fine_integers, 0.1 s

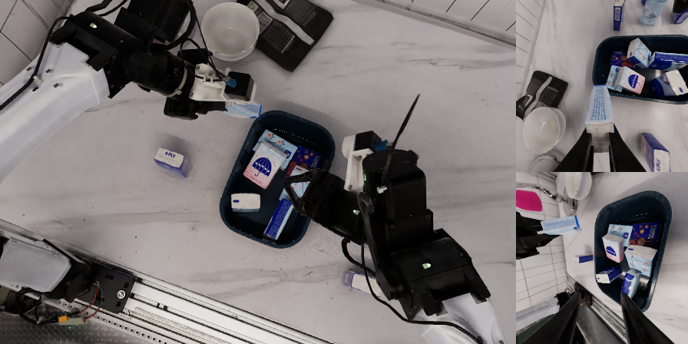R 263 -29 163, 21 68 -70, -2 -71 -70, 52. L 364 140 155, 21 -55 -81, -98 -11 -17, 18. Camera 145 0 751, 20 7 -98, 34 -94 0
26315,-2944,16280,-23564,1219,-2391,5211,36427,13958,15456,20049,-18853,8027,1755

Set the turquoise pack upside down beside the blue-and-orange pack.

24739,-2889,15026,-26172,1756,-2528,4724,34991,17408,12834,21220,-20196,4037,1235
